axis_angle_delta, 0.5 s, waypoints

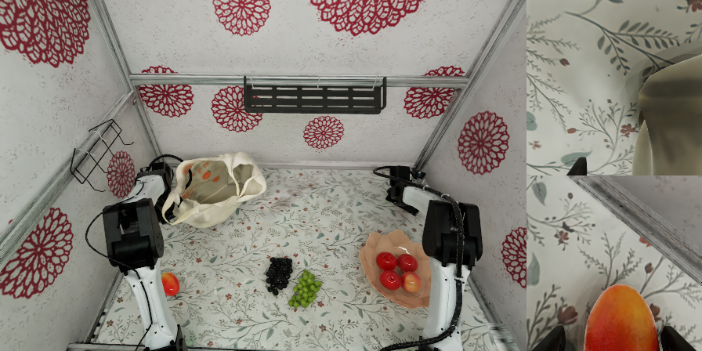R 548 -456 26, 40 -57 -71, -75 -66 10, 70. L 434 426 46, 14 5 -99, 61 -79 5, 39. Camera -96 73 818, 70 3 -71, 4 -100 -1

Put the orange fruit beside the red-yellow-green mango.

right position: -0.1 -0.5 -0.3; rotation: -0.61 0.68 -0.41 0.5; gripper: 7.1
left position: -2.7 -0.2 7.0; rotation: -0.11 -0.99 0.00 1.4; gripper: 4.0
